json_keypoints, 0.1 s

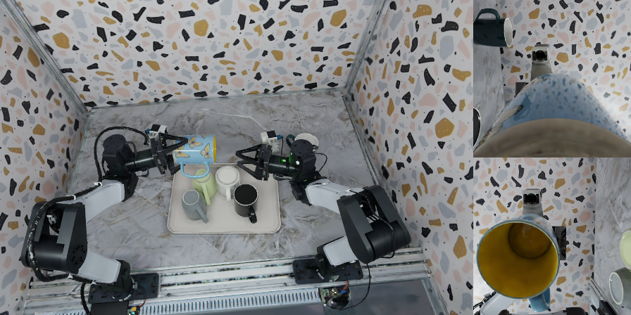R 292 -71 217, 32 95 -5, -2 -5 -100, 54. L 319 87 247, 19 -98 -1, 2 0 100, 84. Camera -171 -40 943, 54 -2 -84, -8 -100 -2
{"right": {"points": [254.3, -184.8, 223.1, 292.8, -69.4, 254.2, 291.6, -72.8, 180.4]}, "left": {"points": [295.8, 204.7, 247.8, 320.3, 86.9, 298.8, 317.9, 87.1, 195.1]}}

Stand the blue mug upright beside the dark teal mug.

{"right": {"points": [254.3, -184.8, 223.1, 292.8, -69.4, 254.3, 291.6, -72.8, 180.3]}, "left": {"points": [297.0, 204.8, 249.5, 322.1, 87.2, 279.9, 320.7, 87.4, 217.2]}}
